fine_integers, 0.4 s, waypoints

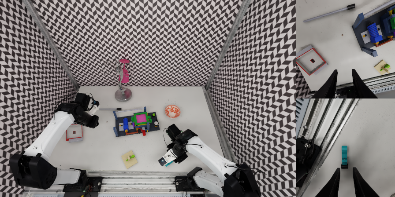R 121 -197 65, -8 15 -99, 84 54 1, 31. L 286 264 167, 25 -6 -97, -26 -97 0, 34. Camera -107 -60 880, 63 0 -77, 0 -100 -1
12060,-19663,6509,-14341,-26298,-1348,3130,28551,26395,16733,30580,-4022,3957,3353

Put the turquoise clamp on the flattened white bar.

11793,-20002,5491,-14451,-26268,-1309,3228,28574,26368,16761,30577,-4018,3971,3355
